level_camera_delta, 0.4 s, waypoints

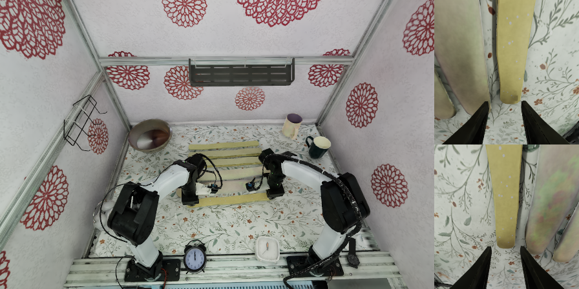R 239 843 410, 1 100 -1, -11 1 99, 47. L -112 847 381, 0 100 1, 12 1 -99, 48. Camera 892, 0 77 63, 100 0 0

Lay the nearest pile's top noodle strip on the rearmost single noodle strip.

R500500500500500500501 L501522494499499501501
